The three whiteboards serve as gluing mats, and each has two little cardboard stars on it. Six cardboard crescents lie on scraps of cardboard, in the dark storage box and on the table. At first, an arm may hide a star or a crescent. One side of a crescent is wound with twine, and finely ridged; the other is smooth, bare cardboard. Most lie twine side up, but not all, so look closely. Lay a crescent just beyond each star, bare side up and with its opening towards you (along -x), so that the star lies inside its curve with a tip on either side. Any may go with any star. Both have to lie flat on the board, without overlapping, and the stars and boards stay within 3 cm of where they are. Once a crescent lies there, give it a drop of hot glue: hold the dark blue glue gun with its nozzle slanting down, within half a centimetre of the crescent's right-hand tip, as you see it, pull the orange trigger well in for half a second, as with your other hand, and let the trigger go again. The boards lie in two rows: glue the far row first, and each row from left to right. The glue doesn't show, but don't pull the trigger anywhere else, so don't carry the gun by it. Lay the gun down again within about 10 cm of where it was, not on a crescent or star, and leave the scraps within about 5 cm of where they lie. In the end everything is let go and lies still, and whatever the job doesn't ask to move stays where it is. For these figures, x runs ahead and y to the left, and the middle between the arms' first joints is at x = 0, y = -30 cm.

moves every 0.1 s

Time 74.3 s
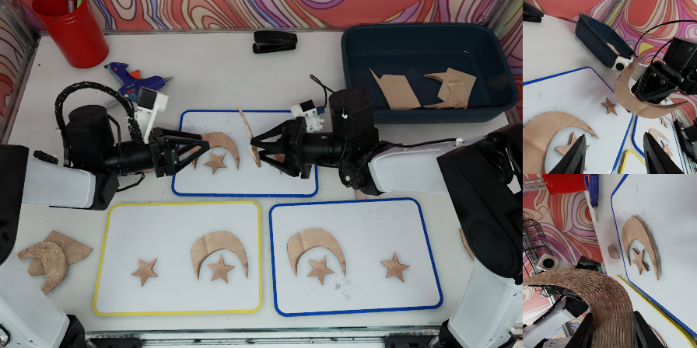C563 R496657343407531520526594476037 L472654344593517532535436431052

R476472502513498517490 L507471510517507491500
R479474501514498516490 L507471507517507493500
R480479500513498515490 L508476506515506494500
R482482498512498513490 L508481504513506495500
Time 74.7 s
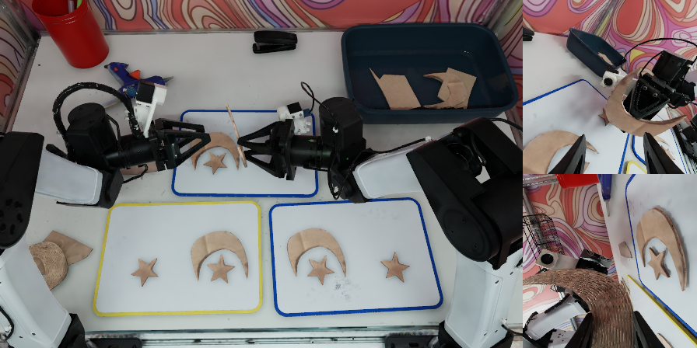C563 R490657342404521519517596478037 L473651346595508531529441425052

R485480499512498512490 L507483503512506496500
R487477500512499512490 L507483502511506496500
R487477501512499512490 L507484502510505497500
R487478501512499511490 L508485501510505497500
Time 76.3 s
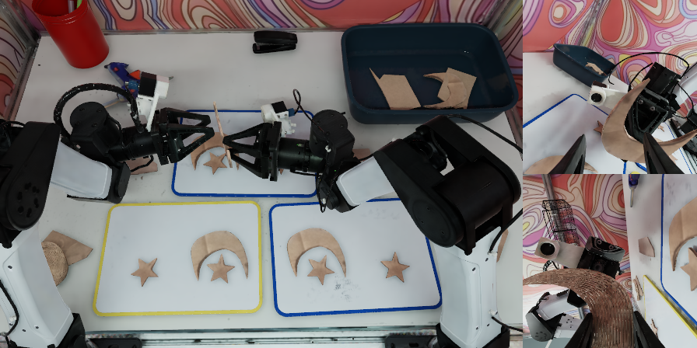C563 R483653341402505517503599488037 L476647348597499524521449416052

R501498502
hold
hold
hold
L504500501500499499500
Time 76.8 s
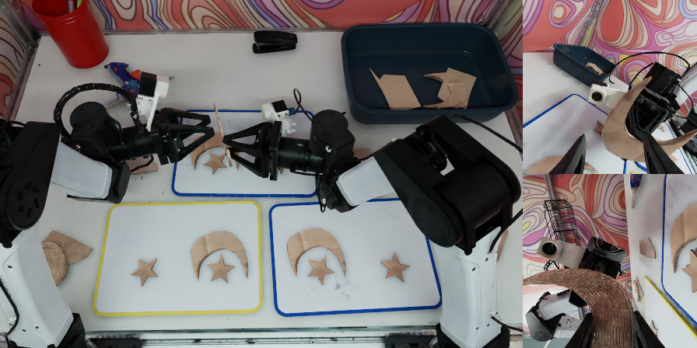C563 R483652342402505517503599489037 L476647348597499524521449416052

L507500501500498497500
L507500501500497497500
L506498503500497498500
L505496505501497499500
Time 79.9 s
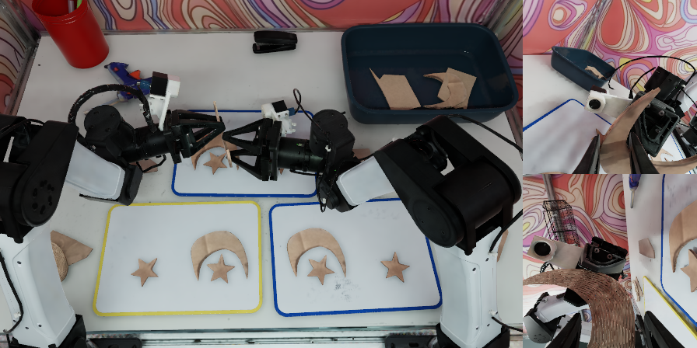C563 R484652342402506518504599488058 L481647349597497526520448417026

R510480503 L484501495
R513474503 L479501493500500501490
R518468502 L479503489501498504490
R520468502 L482503485503496507490
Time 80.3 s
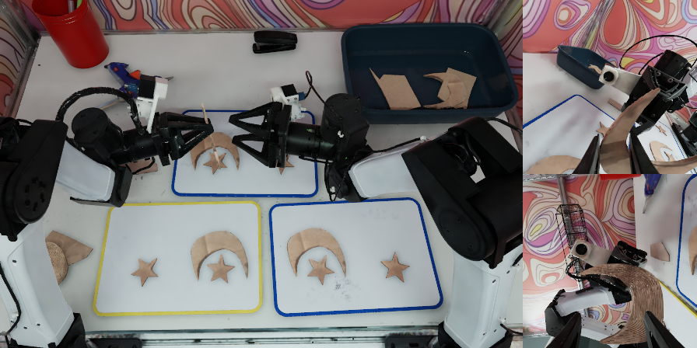C563 R488641344402503520502600491058 L475648348596498528523448418026

R516480500498498498500 L488498487505497506490
R521486502497498497500 L489495487509495510490
R526490504497497497500 L487499488510493514490
R523493504497497498500 L488502488508493514490
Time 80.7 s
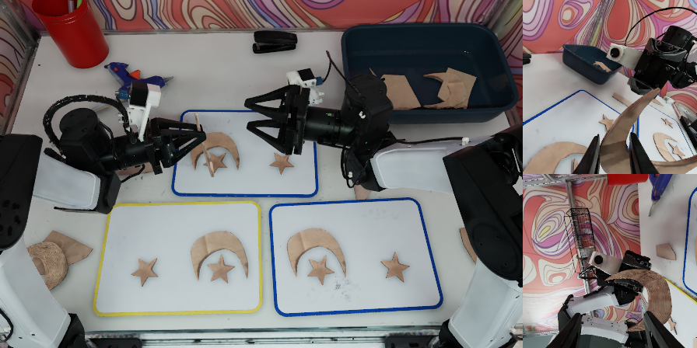C563 R494635346402504520502599490058 L473647344595503531529455416026

R527492507499498494500 L488504489508494516490
R530495507500497490500 L488511487507494519490
R525498504500497490500 L489513487504494517490
R530502506500497488500 L488513484505495518490
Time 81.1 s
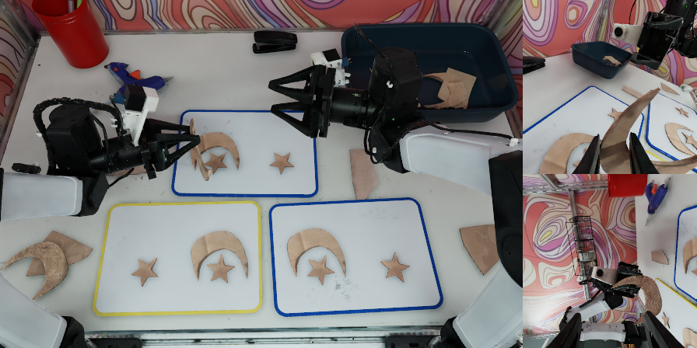C563 R504629351403509522507599492058 L470645342592513537539469413026

R532511505498497485500 L488515483505496520490
R526514502497497487500 L489515483503497518490
R530516502497497486500 L489513481503499520490
R533518502497497485500 L489515479503500521490
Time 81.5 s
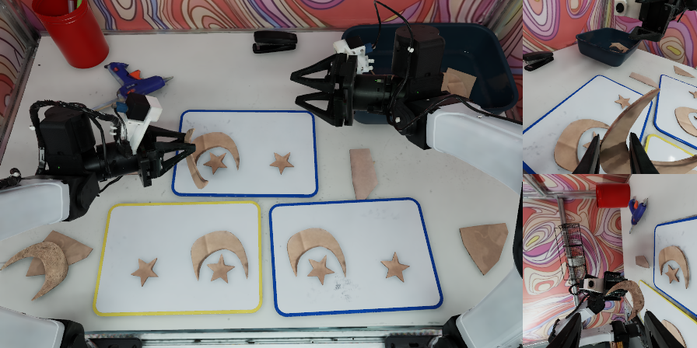C563 R514629355405521524520598493058 L468646339588525540545482413026

R527516501497497487500 L490513482502500518490
R531518502497497487500 L490510482504502519490
R533525501496497485500 L490509481505503521490
R527524501495497488500 L492506483504503518490
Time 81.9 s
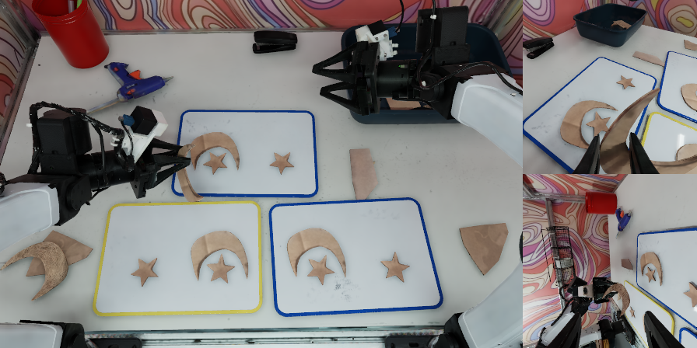C563 R525628359409534526534594497058 L464650334582541541547495412026

R531530504494499486500 L492503482505505519490
R533536505493499485500 L491505481505506521490
R527533503493499487500 L493505482503506518490
R532531505494499486500 L493504480504507519490
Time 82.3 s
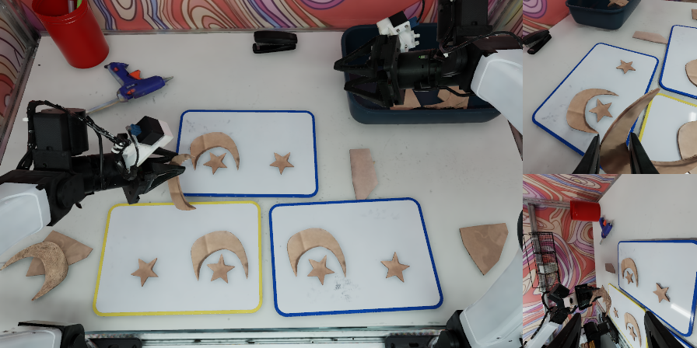C563 R536631362415545527546589497058 L462651331575552540543507410026

R534531505494499485500 L492505478503508520490
R528527505494499488500 L493504480503508517490
R532529505494500487500 L492503479503509518490
R534531504493500486500 L491504478503510519490
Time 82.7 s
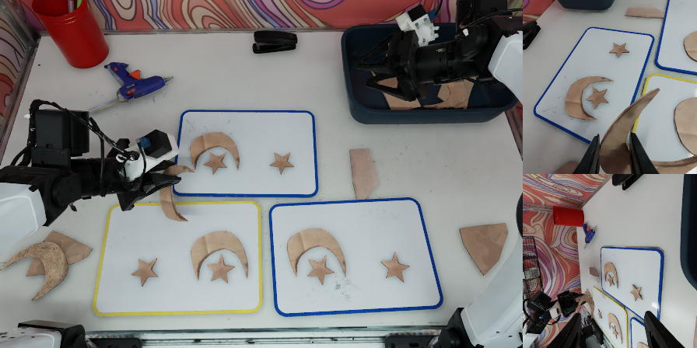C563 R544633365421554529556583497058 L460652327569561538536516408026

R528528504493499488500 L493503480502509517490
R532528506493500487500 L492502479502510517490
R535530505493500486500 L491503477502511519490
R528528504493499489500 L492502479501510516490
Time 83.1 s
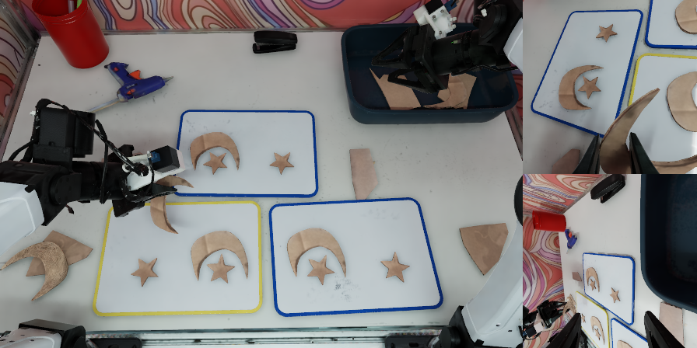C563 R555635370430564531567574497058 L459653323561571533524523406026

R533529505493500488500 L491502478501512516490
R535530505493500487500 L490503477501513517490
R528528504493500489500 L492503479501511515490
R532528505494500488500 L492502477501513516490
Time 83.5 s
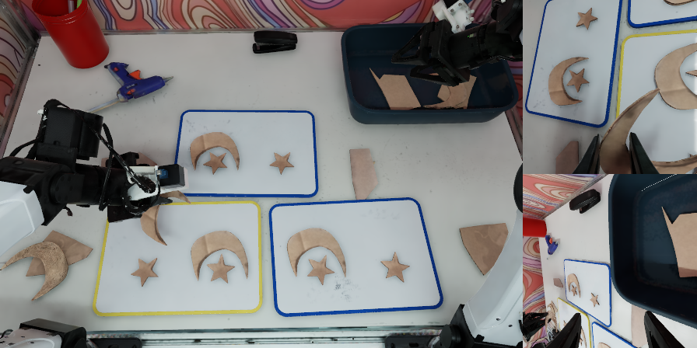C563 R567637374441574533577563497058 L457655318553580528508528404026

R535529506493500487500 L490502476500514517490
R529527505493500489500 L491501479500512514490
R533529505493500488500 L491502478500513515490
R535531504493501488500 L490503476499514516490
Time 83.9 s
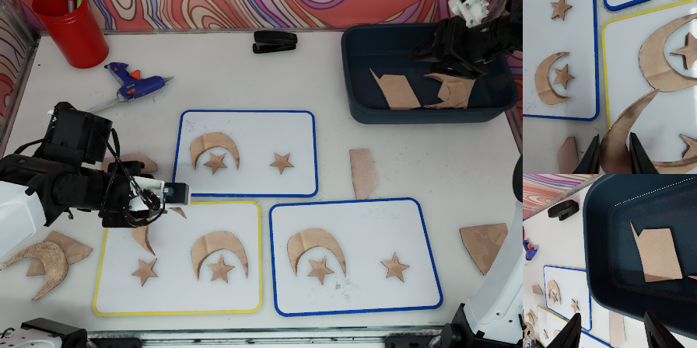C563 R577639378452580535585552497058 L456656314544587523493528404026

R528529504493500490500 L491501478499513514490
R532531505493501489500 L491502478499514514490
R535532506493501488500 L490504476498515516490
R529530505493500490500 L492503478498513513490
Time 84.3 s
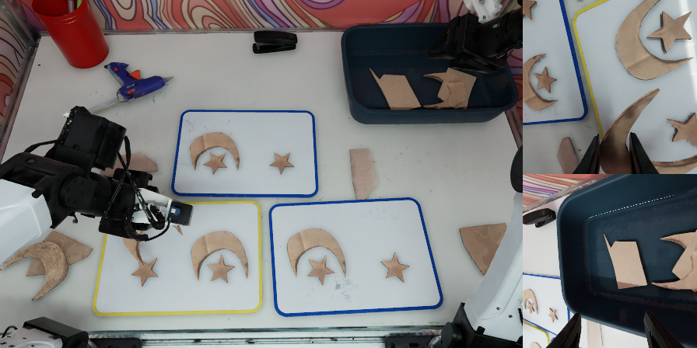C563 R586641381462585537591542496058 L455657310536592518478527406026

R533532505493501489500 L492505479497514514490
R535535505493501488500 L492507479497515515490
R528533503493501490500 L493507481497514513490
R530537504493501489500 L492510481496515514490
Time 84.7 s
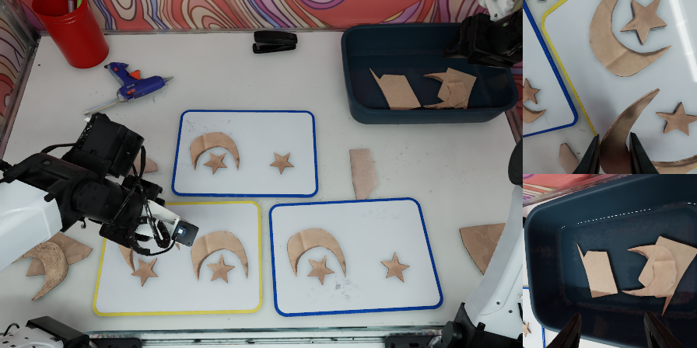C563 R597644385476589539596529494058 L455660306526596513461523411026

R533540506494501488500 L492513483495515515490
R528538506494501490500 L493512484495514513490
R528542507495501489500 L493512486495514513490
R525543507496501489500 L492510488495514512490
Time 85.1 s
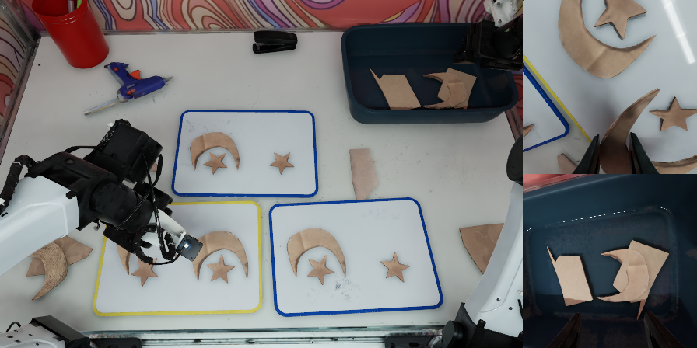C563 R605650387487592538598517493058 L455664304516598508447516417026

R523543508497501489500 L493511488495514512490
R516541505496501493500 L492507488495510509490
R511541502496501494500 L492505489496509508490
R508542501496501495500 L492504490496509507490
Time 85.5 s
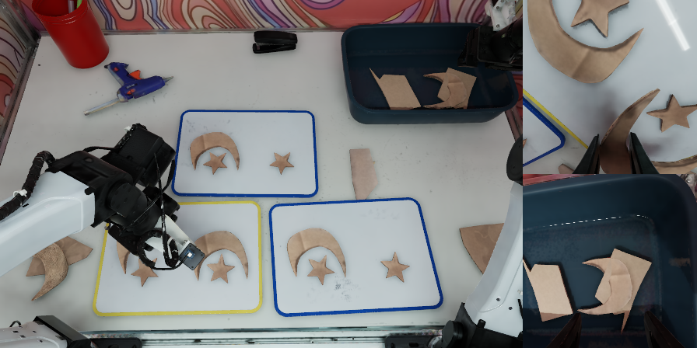C563 R610655389496592539599508492058 L454667304510599505439510422026

R505543499495501496500 L493505490495509507490
R504532501497500496500 L494504490495508507490
R504525502499500496500 L494502491496507506490
R501525501498500496500 L494501491496506506490
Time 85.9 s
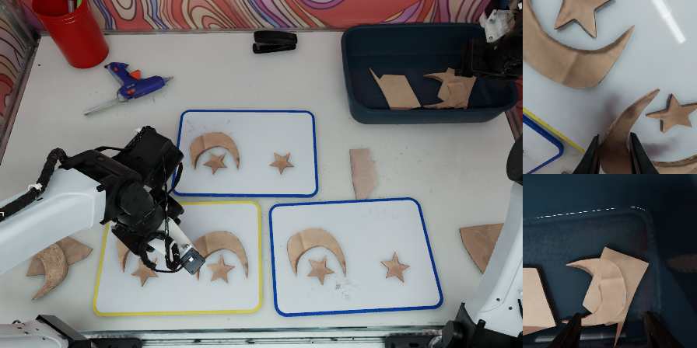C563 R612661389500592538600504491058 L454669303506600503434507425026

R500525499497500497500 L493501491496506506490
R498521500498500497500 L493502490496506506490
R497519500 L493501489496505505490
R496519498 L493500490496504504490
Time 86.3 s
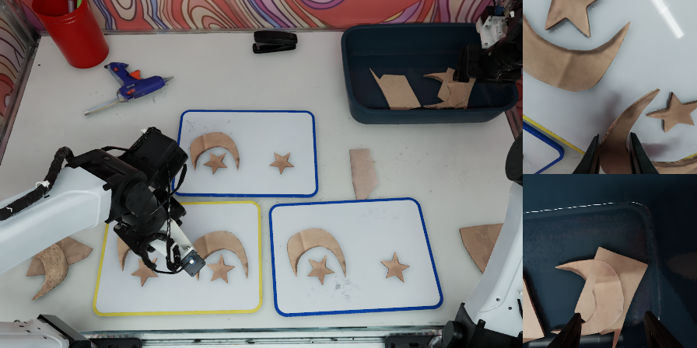C563 R613665390504593538600500490058 L454670304503600503431504428026

R496514498 L493500490496503504490
R497513498 L494500490496503504490
R496513497 L494499490496502503490
R495513496497499500500 L494498490496502503490
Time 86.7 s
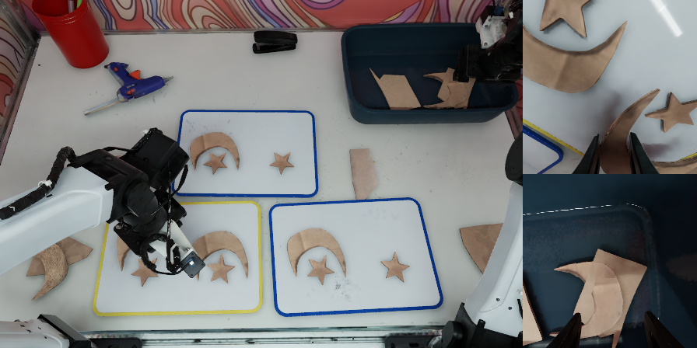C563 R613666390504592538600499490058 L454670303502600502430503429026

R495513496 L494498491496502502490
R496511497 L495498493497501502490
R499504500 L497499495
R501502501 L499499498
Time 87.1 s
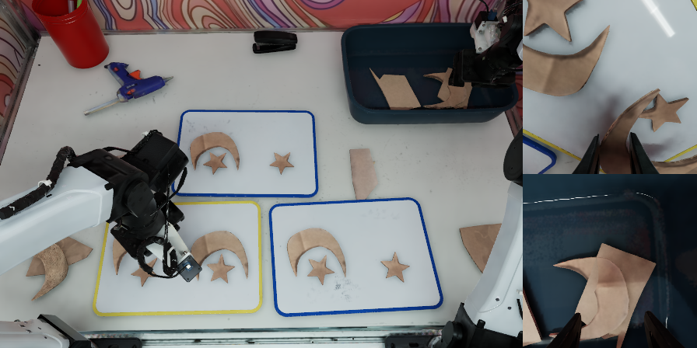C563 R611668389504593536600499491058 L453670301500600499429499430026

R501502500 L500499499
R501502500
R501502500
R501502500
R501502500
R501502500
R501502500
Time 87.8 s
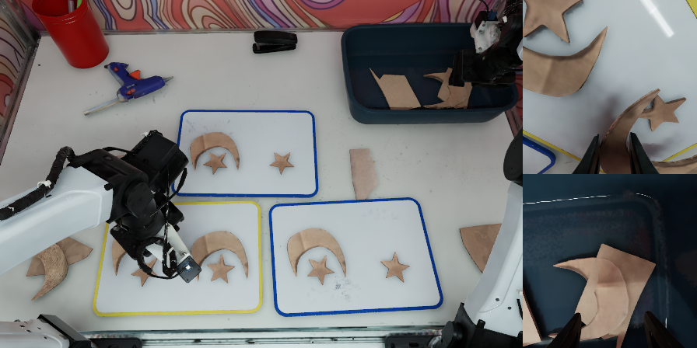C563 R612668389504593536600499491058 L453670301500600499429499430026

R501502500
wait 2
R501508500 L501506500500501500490
R501513501 L501511499
R501515501 L501513499
R500518499 L499516498
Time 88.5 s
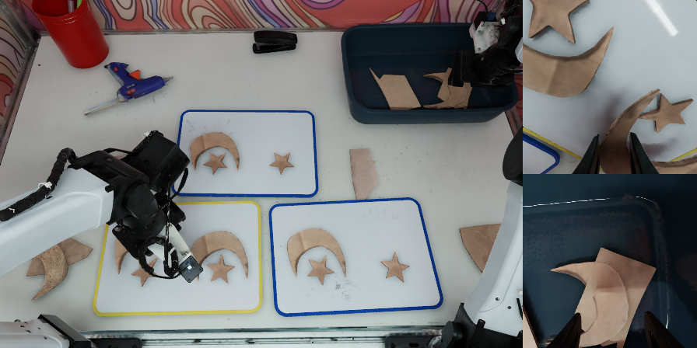C563 R612669390504593537600499491058 L453670302501600501428501430026

R499518497 L498517497
R499517497 L498518496
R499513498 L498516496498501502490
R499513498 L498515496498501502490
